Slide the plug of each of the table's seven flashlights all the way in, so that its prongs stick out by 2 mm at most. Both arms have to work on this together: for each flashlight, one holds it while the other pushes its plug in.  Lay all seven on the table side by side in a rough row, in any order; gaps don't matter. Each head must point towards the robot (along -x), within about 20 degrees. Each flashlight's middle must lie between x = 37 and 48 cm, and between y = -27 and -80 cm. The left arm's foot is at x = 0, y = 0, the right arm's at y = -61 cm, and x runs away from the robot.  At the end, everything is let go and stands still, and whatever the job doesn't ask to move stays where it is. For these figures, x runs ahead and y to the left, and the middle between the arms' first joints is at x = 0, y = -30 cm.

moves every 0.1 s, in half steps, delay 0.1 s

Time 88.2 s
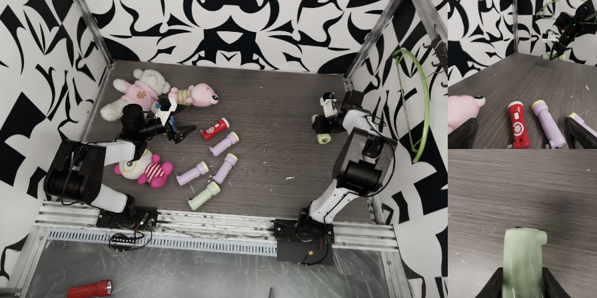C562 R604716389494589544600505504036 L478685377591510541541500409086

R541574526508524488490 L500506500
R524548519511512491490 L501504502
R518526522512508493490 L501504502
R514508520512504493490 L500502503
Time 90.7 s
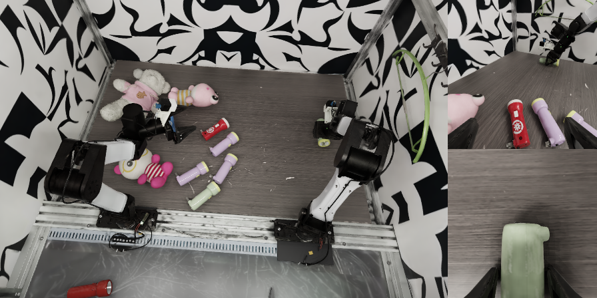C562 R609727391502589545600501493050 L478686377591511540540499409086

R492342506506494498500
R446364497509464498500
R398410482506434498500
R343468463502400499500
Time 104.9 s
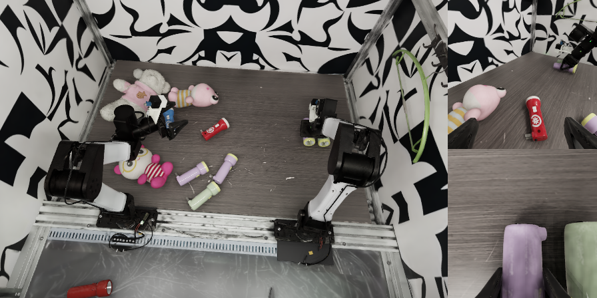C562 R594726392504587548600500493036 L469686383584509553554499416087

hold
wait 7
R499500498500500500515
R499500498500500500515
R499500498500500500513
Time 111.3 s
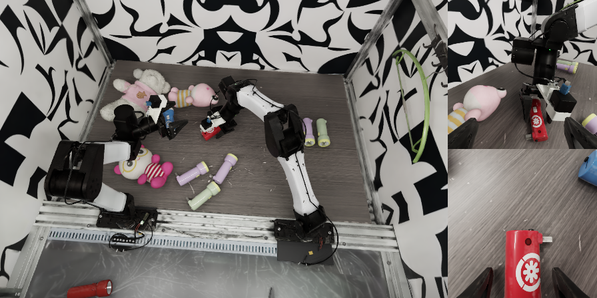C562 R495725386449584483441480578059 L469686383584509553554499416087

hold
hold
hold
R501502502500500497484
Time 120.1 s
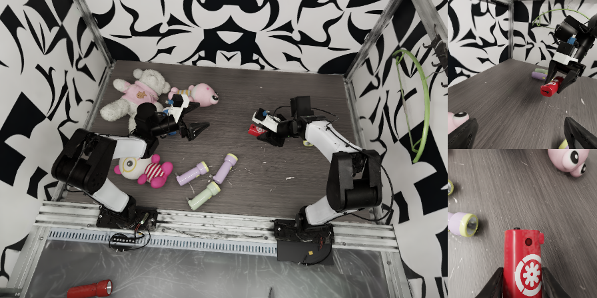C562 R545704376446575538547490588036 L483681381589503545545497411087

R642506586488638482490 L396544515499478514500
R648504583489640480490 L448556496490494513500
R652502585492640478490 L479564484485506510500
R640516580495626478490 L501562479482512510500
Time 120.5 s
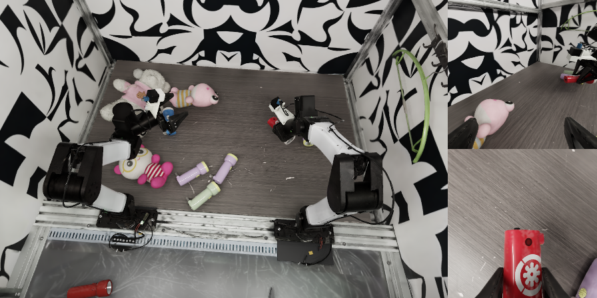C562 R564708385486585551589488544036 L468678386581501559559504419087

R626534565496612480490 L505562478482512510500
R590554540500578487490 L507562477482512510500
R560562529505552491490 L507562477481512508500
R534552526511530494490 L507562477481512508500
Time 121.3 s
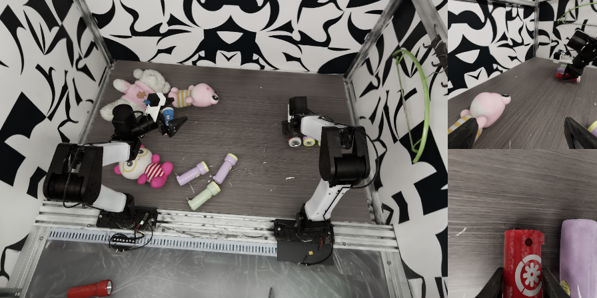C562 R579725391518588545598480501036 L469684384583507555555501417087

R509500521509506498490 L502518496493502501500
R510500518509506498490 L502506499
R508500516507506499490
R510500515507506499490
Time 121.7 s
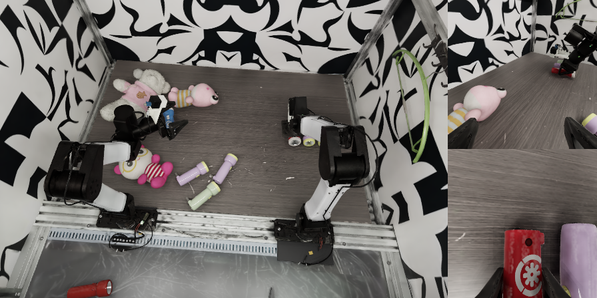C562 R579725392518587546598480500036 L469686383584509554554499416087

R507500512506506498490
R506498508504504499490
R504498505
hold
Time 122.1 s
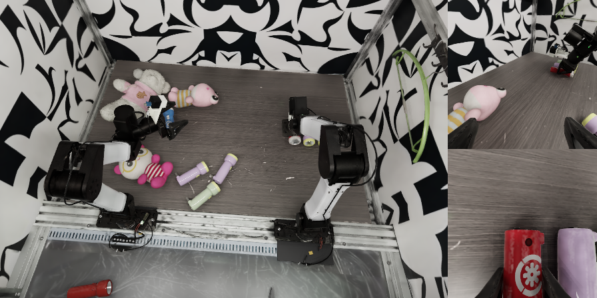C562 R580725393519586548598479497036 L469686383584509554554499416087

hold
hold
hold
R499500498499500498515
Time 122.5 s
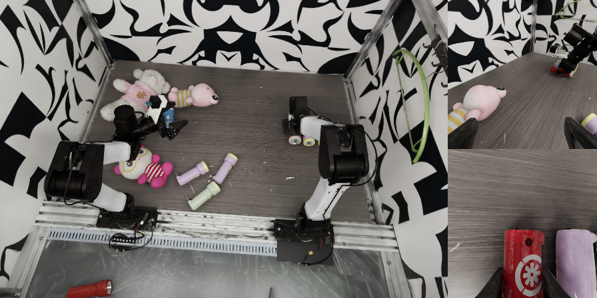C562 R580725394520585548598479497036 L469686383584509554554499416087

R499500498499500498515
R499500498500500500513
hold
hold
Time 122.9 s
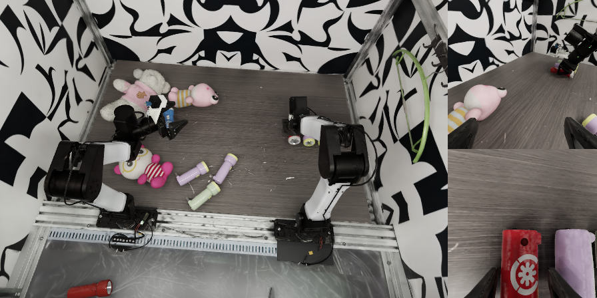C562 R580725394520585548598479497050 L469686383584509554554499416087

hold
R492474499
R487448500
R477408498500496500500
R468366502503494500500
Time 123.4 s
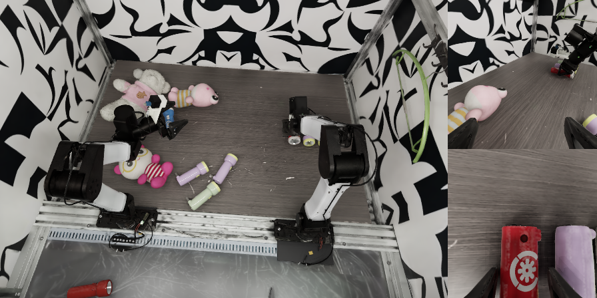C562 R580723393520587546598479497050 L469686383584509554554499416087

R441378484503464497510
R423418459499436493510
R404470426490402488506
R388500413486380486500
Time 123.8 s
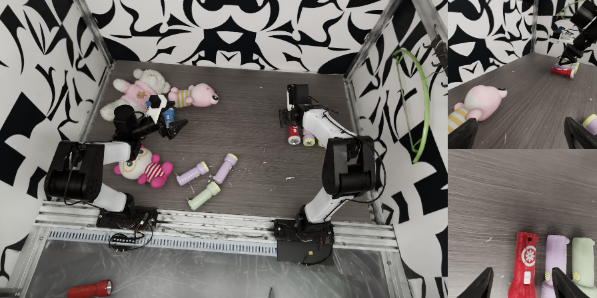C562 R571707391512584553596476516059 L469686383584509554554499416087

R377504412487366484500
R369496416491360486500
R366492415494356489500
R368492411494354489500
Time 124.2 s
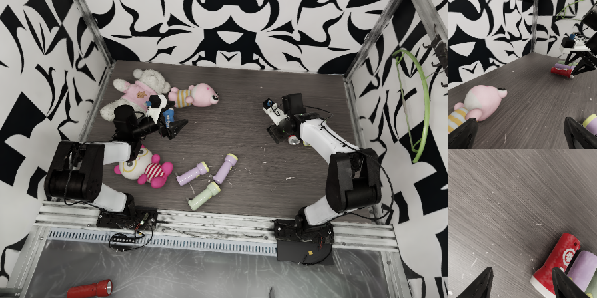C562 R554708380486587546566473570059 L469686383584509554554499416087

R373494405494354489500
R374492402492354491500
R373486405494354492500
R375490406492356494500
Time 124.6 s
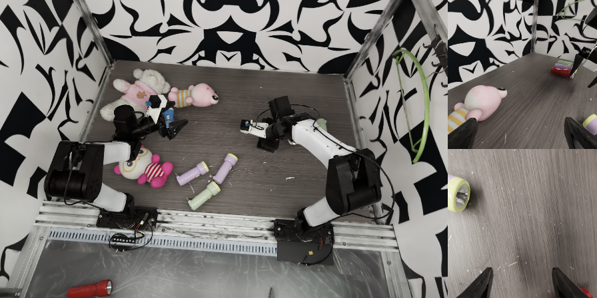C562 R535708368467590526505474596059 L469686383584509554554499416087

R381496398490356490500
R387498393487358490500
R404496398488370492500
R418496402487382493500
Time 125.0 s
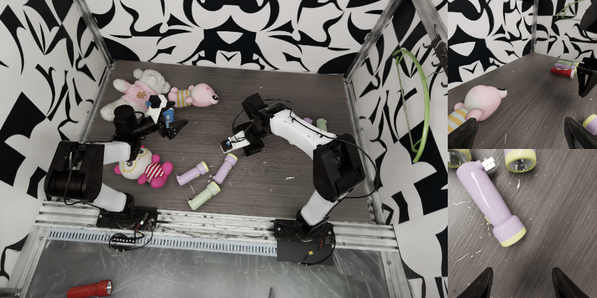C562 R516709357464593500441478578059 L469686383584509554554499416087

R450494420486412496500
R471492436486436496500
R494492451487462497500
R501490463487478500500
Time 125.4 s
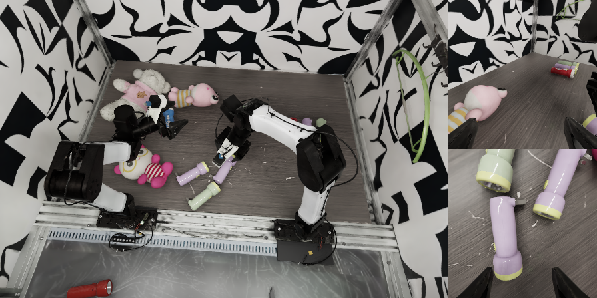C562 R508709350469594487417480553059 L469686383584509554554499416087

R500492469487486500500
R499492473488490502500
R498492476488492502500
R498492476488492502500
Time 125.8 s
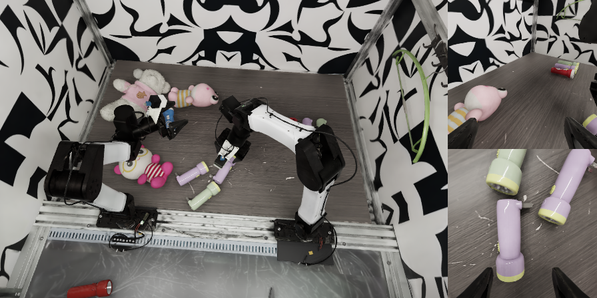C562 R509709349470594485416481550059 L469686383584509554554499416087

R498492478490494500500
R497494484493496501500
R498498488
R501500494
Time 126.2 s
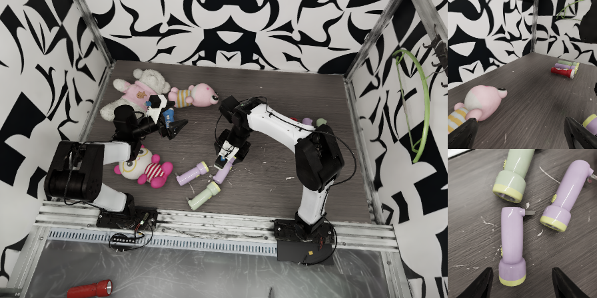C562 R508708347470593480414483549059 L469686383584509554554499416087

hold
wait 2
R500514497499502498500
R499528493496502495500
R496556485490502490500
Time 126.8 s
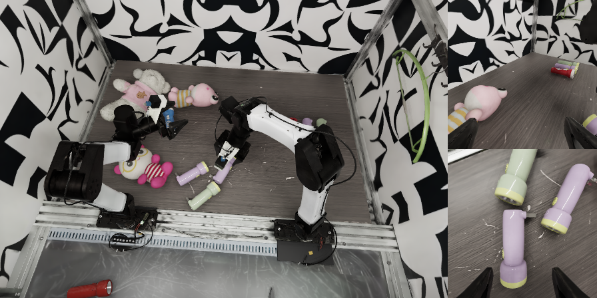C562 R508708346470593479414483549059 L469686383584509554554499416087

R494582479485502484500
R494590479482504481500
R495586481483504483500
R497564487489506486500
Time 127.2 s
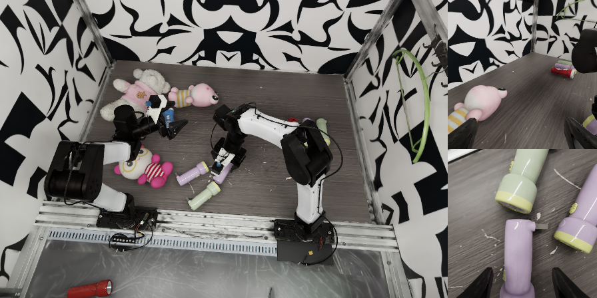C562 R507720343478593470413495548059 L469686383584509554554499416087

R500548490491506489500
R501530494496506493500
R503520497498504494500
R504512499
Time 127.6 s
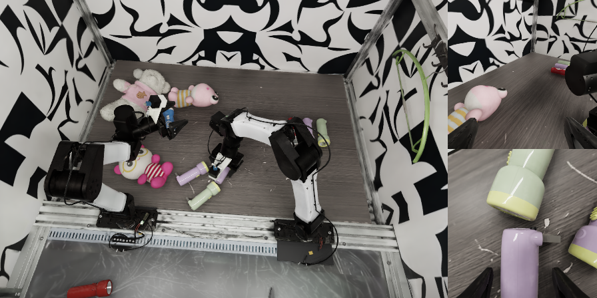C562 R506726342481592467413499549059 L469686383584509554554499416087

R506510498
R504510499
R504508499
R506508498
R506508498
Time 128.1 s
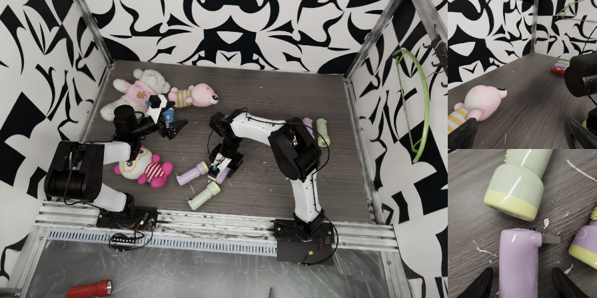C562 R506726342481592467413500550059 L469686383584509554554499416087

R506506498
R504504499
hold
hold
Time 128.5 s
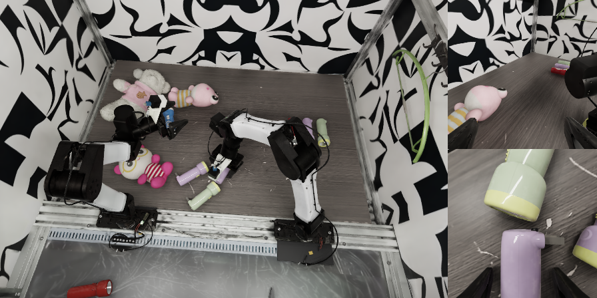C562 R506727341482593467414501550059 L469686383584509554554499416087

R500500500500500500460
R500500500500500500460
R500500500500500500476
R500500500500500500482
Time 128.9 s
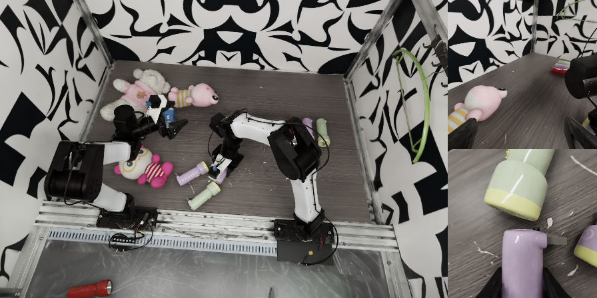C562 R506727341482593467414501550036 L469686383584509554554499416087

R500500500500500500482
R500500500500500500482
R500480500
R500462500
R501418502
R499374506500502503490
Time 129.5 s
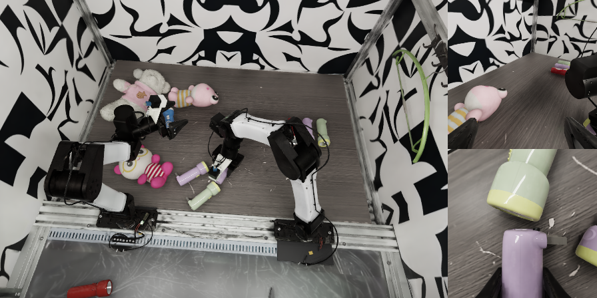C562 R507725341483592466414503550036 L469686383584509554554499416087

R513368525496522514490 L504502499500502500500
R533376538491542523490 L509502498
R557404554480566532490 L553508483496516501500
R563422575473582540490 L596514469493528501500
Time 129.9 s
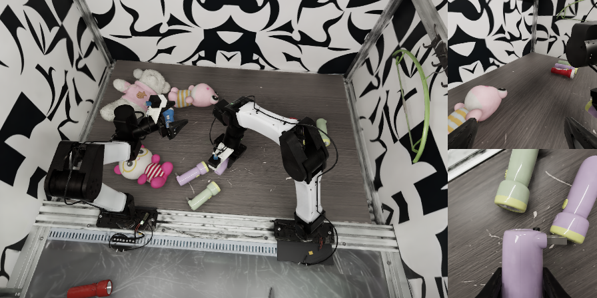C562 R510710348472590468423498563036 L470686383584509553553499415087

R559434576470588548490 L640522453488542502500
R547436580472590551490 L656530448484544503500
R534430580477586555490 L651530451483542501500
R529424583483582552490 L642530456481538502500
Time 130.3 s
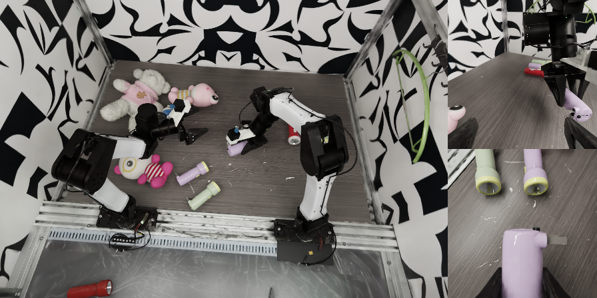C562 R523707361444579475462502592036 L496688374596511527528496404087

R512430562490560544490 L595524471484524503500
R501438546496542537490 L559518483488514502500
R490446529503522526490 L522514492491504502500
R487452516506510521490 L506514501491500502500
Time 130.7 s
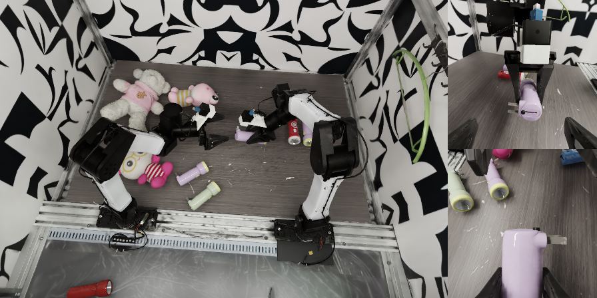C562 R527704368429570487487506599036 L509690370598512514515492402087

R490454513508506516490 L501512502494498502500
R493456511509504514490 L501510502494498502500
R494458508509502514490 L501510502494498502500
R494458508510502512490 L501510502494498502500
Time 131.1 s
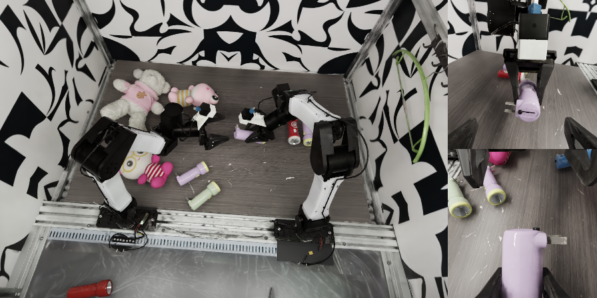C562 R526703368428568488489506599036 L510690370598512515516491402087

R495462507509502511490 L500510500
R498474507506502508490 L500508500
R499488506 L500504500
R501500504 L500504497
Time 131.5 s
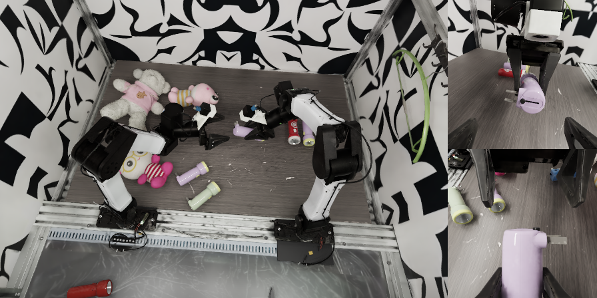C562 R525698369424565491489502599036 L509691370598513515517489402087

R501502504 L500502497
R501502502
R501502502
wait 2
R500502503
R500502503
R500502503
hold
R501504502
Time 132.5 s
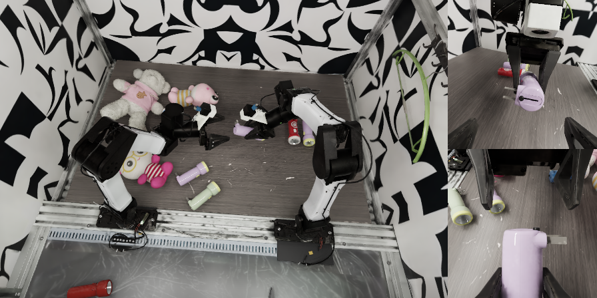C562 R525697369424564491490501599036 L510692370598514515517489402087

R501504502
R500504500
R500506500
R502506499
R502506499
R502506499 L514498499511506501500
R502504499 L528496500523510502500
R502504499 L552496501530514502500
L569490506534514503500
L555490507527510501500
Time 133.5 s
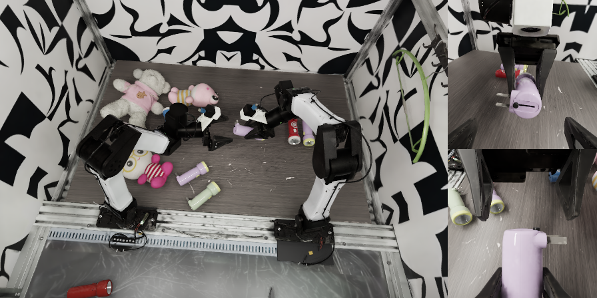C562 R525698369424564491490502599036 L516692369599514510510498401087

L536492509518504500500
L515498506510500500485
L509498498506498501485
L507494499506498501460
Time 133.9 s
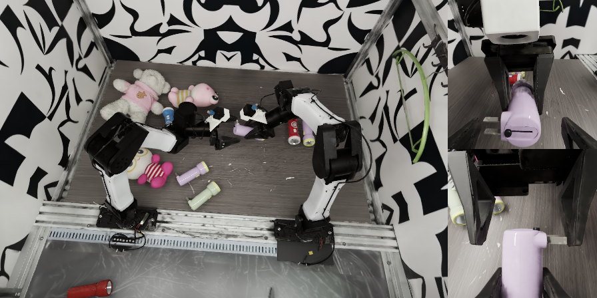C562 R525698369424564491490502599036 L520692369599514509508503400073

L504492499506500501460
L503492497504502499460
L503490497504502499479
L502492499504502499481
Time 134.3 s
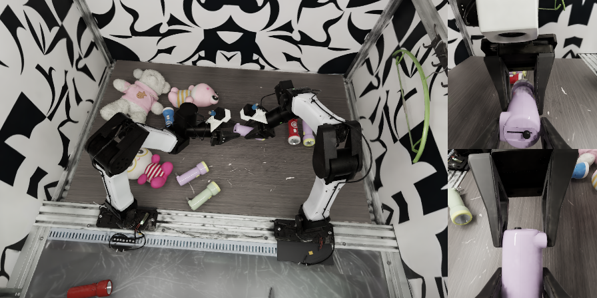C562 R526698369424565491490502599036 L520693369598514510509504401037

L502490499504502499481
L502492499504502499481
L502492499
L502492499
L502492499
L502492499
L502492499
L502492499
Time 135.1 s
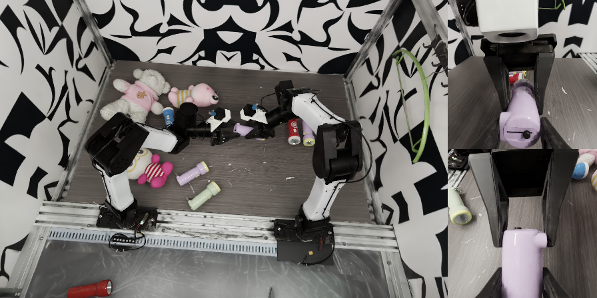C562 R526698370424565491490501599036 L520693369598515510509505401037

L502492499
L500492497
L500492497
L500492497
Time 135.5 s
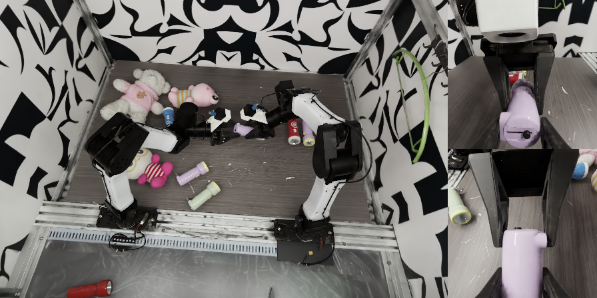C562 R526698370424564491490501599036 L520693369598515510509505401037

L502492499
L502492499
L502492499
L502492499
L502492499
L502492499
L502492499
L502492499
L502492499
L502494499
L502494499
L502494499
L502494499
L502494499
L502494499
L502494499500500497540
L502494499500500497540
L474496500499498498539
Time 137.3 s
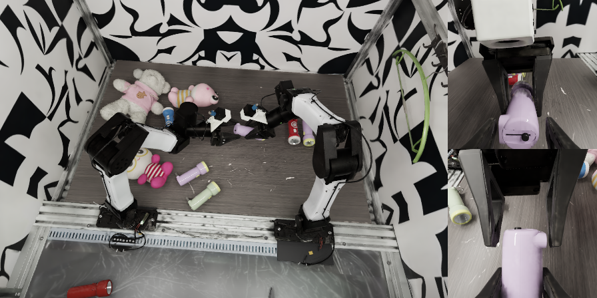C562 R526698369425565491490502599036 L521689368599511507506509401075

R497496503 L444516507492492506512
R513498513499518498490 L406528512486486509506
R526502523495536494490 L378536522485478510500
R553508542487570484490 L355540543479460506500
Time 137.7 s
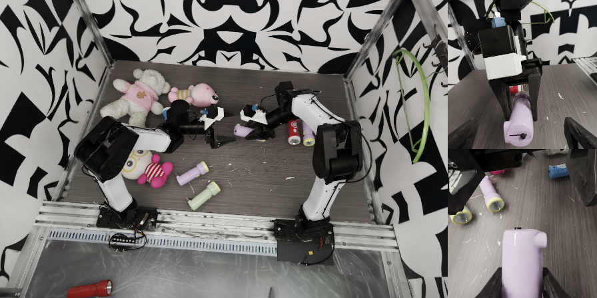C562 R527701369425566492496507600036 L511683368599507509508513401086

R573502564488596479490 L342542562477444503500
R585498583489614473490 L332542575477432501500
R591498593487624472490 L326536585476426496500
R595502598486628470490 L324532592477422493500
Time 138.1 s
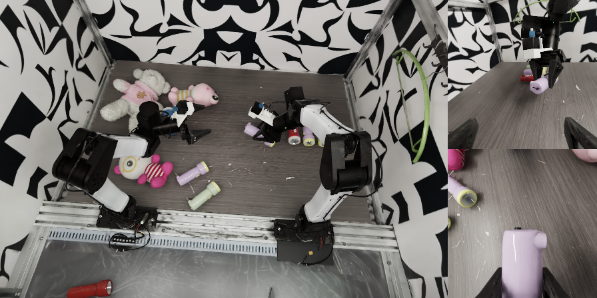C562 R539705374439577516544516589036 L486682377594505535534513407086

R601506596485632469490 L320532592474420490500
R607506593486636467490 L332534585474424490500
R610504591488636466490 L341538578473430489500
R602516590492626468490 L385542555474446490500
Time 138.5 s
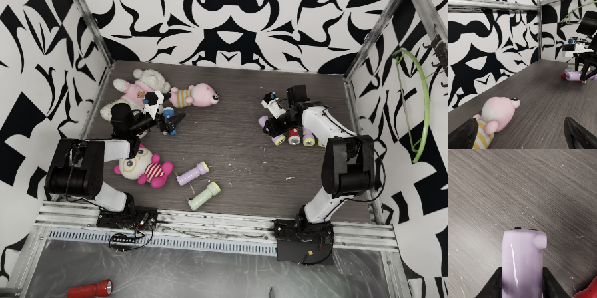C562 R553709384471590533589513543036 L461680390577501564564510424086

R591532583492612471490 L419546537474460490500
R564556556495580478490 L455550521475474492500
R542566538502552483490 L467550514477480493500
R521558529510528490490 L470552511475482495500
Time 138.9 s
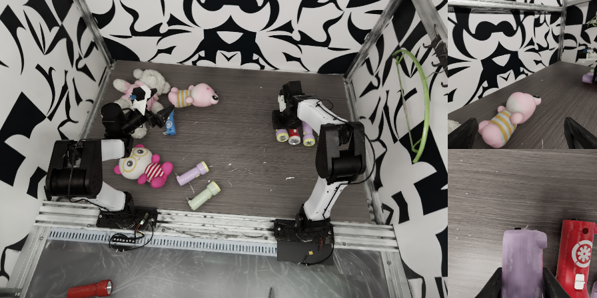C562 R564720391498595530600502499036 L455679393570499571571508430086

R508550529515516493490 L470556511475482495500
R502530532515508496490 L470556511475482495500
R498512535516504497490 L470556511475482495500
R498504530513500497490 L476550512476486496500
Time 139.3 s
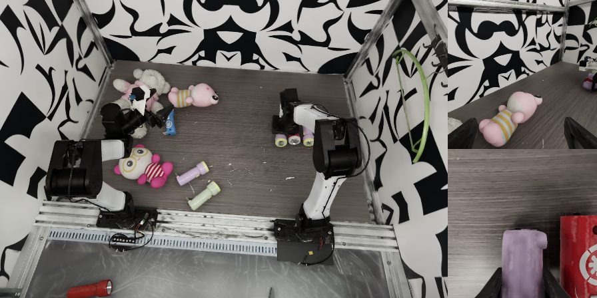C562 R566726392501595531600501493036 L453680393568501573573505432087

R499504521510500497490 L485542510482490497500
R500502518509500495490 L494530505486494499500
R500502516507500496490 L497518500493498501500
R500502516506500495490 L502506499
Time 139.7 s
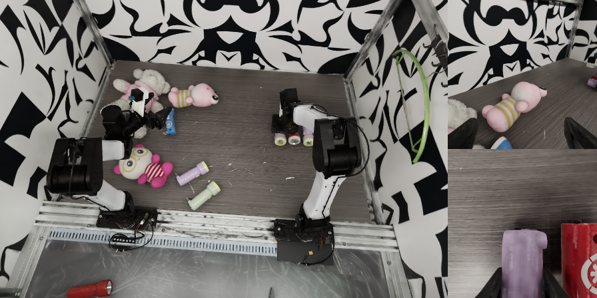C562 R566726392501594533600501492036 L451686394564506577577499436087

R500502516506500495490 L502498499
R500502513506498495490 L502496499
R499502508 L502494499
R501502504 L502494499
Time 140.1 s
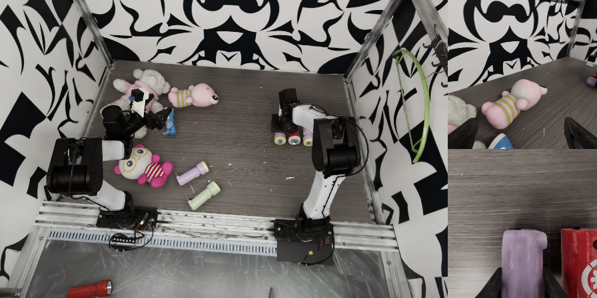C562 R566727394503593535600500492036 L451686394564507577577498436087

L500494500
L500494500
L500494500
L502494499
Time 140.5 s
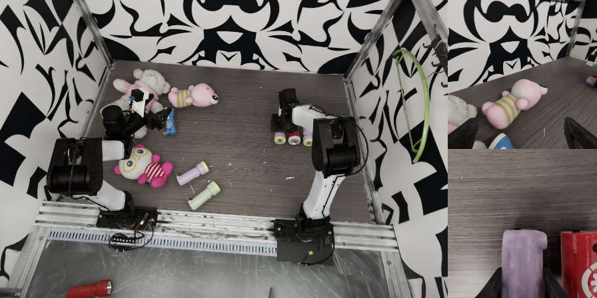C562 R566727395503593536600500492036 L451686394564507577577498436087

L503494500
L503494500
L502494499
L502496499
L502496499
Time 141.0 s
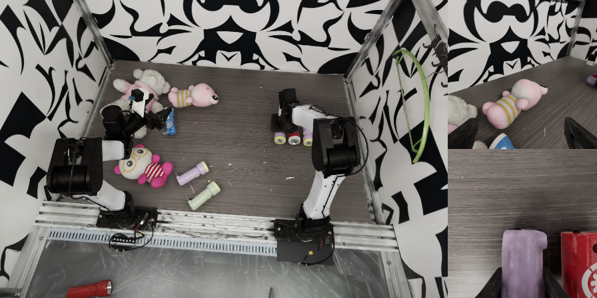C562 R566727395503593536600499493036 L451686394564507576577499436087

L502496499
L503496500
L500496500
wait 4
R499500498498502501515
R499500498498502501515
R499500498498500501513
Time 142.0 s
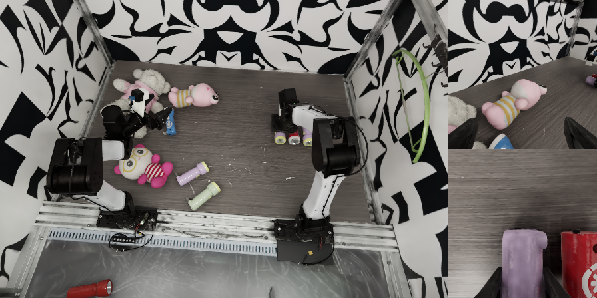C562 R566727394503593536600499493049 L451686394564507576576499436087

hold
R500496503
R498496504
R498466504
R498438504
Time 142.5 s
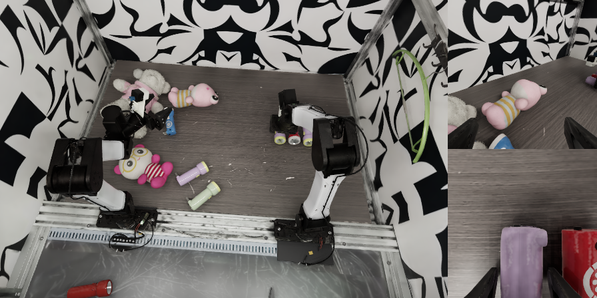C562 R566727394503594534600499493049 L451686394564507576576499436087

R494394505
R491356508507496502500
R450368479509466505510
R411402448509436508510
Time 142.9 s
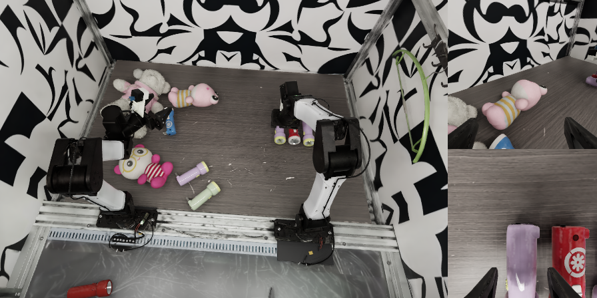C562 R565713395503594535600499495054 L451686394564507576577499436087

R368452411504404507506
R346484393502384509500
R336492391503374510500
R334484395509370514500
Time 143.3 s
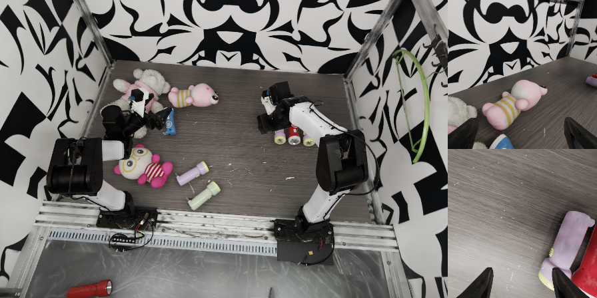C562 R543711380482594529589503545059 L451686394564506576577499436087

R334476401513370516500
R334474398512368518500
R336476394510368518500
R336478394507368518500
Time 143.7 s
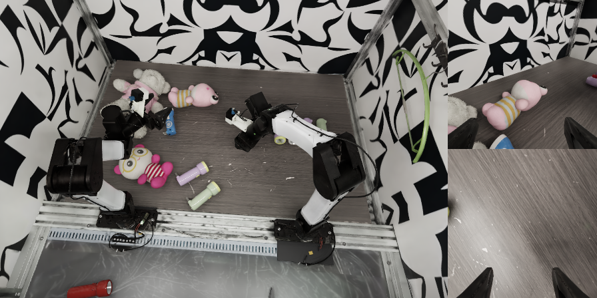C562 R517710364462592513543505590059 L451686394564506576577499436087

R334482398507370518500
R339484394504370517500
R362486401503384516500
R383484410501396514500
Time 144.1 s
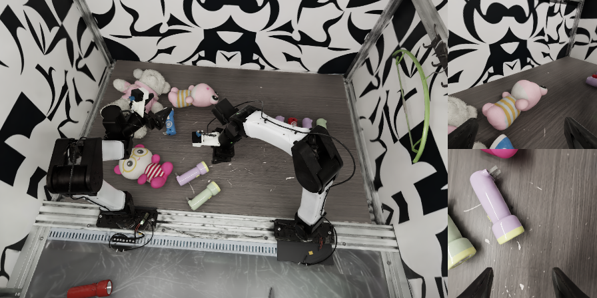C562 R490710349457590488479503598059 L451686394564506576577499436087

R427484433499426511500
R459484453496450508500
R489486470495472507500
R496486483494486505500
